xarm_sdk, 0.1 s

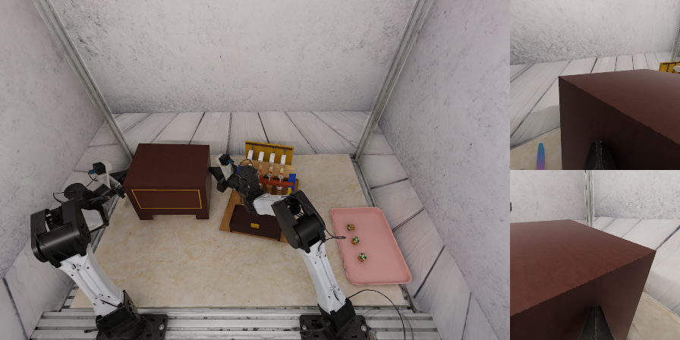R 495 105 187, 52 85 3, 86 -52 -2, 0. L 468 403 206, 81 -58 7, -58 -81 1, 0. Camera -129 -73 881, 67 1 -74, 0 -100 -1
right.set_servo_cartesian([495.3, 104.6, 187.3, -38.6, -87.9, -82.6])
right.set_gripper_position(0)
left.set_servo_cartesian([467.9, 402.9, 206.0, 5.8, -86.1, 138.6])
left.set_gripper_position(0)

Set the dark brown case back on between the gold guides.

right.set_servo_cartesian([484.6, 109.6, 209.0, -11.5, -86.7, -107.2])
left.set_servo_cartesian([468.2, 398.0, 206.9, 4.4, -86.2, 138.0])
